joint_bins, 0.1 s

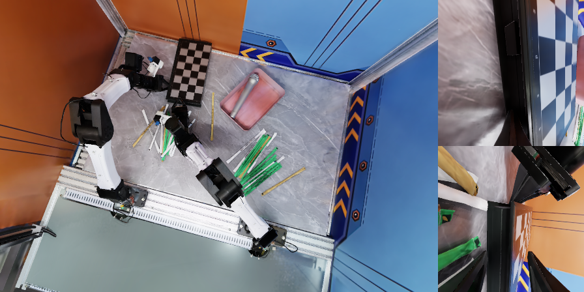R joints 55 149 99 28 29 -75, 447 182 39, 87 38 -31, 31 6 95, 53. L joints 8 137 99 -32 41 -7, 526 263 18, 35 -61 -71, -2 -77 64, 0. Camera 164 -76 900, 16 4 -99, 25 -97 0

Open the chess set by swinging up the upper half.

128 128 128 128 128 128 145 128 128 128 128 128 128 0
